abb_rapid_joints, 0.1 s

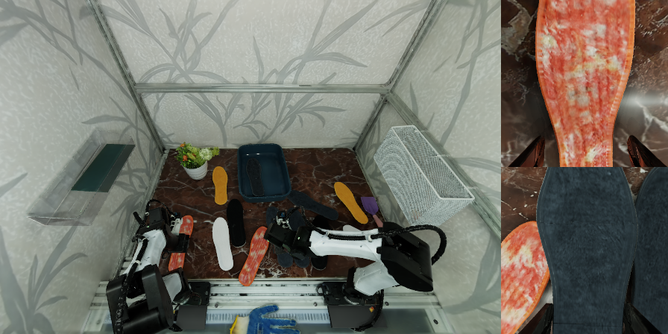R joints 64 86 44 -31 21 51, 181 -71 50, 43 8 -90, 17 -99 0, 61. L joints 22 63 26 -43 3 21, 165 353 29, 17 -1 -98, -1 -100 1, 70. Camera -119 57 878, 64 0 -77, 0 -100 0
T_ROB_R: MoveAbsJ [64.3,86.2,43.6,-31.2,21.2,51.4], vmax, fine, tool0;
T_ROB_R: g_MoveTo 61.2;
T_ROB_L: MoveAbsJ [22.2,63.1,25.9,-43.2,3.4,21.2], vmax, fine, tool0;
T_ROB_L: g_MoveTo 69.7;

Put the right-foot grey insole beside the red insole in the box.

T_ROB_R: MoveAbsJ [65.9,82.6,47.9,-40.1,21.1,53.7], vmax, fine, tool0;
T_ROB_R: g_MoveTo 44.4;
T_ROB_L: MoveAbsJ [20.3,61.3,29.0,-48.4,3.2,19.3], vmax, fine, tool0;
T_ROB_L: g_MoveTo 70.4;
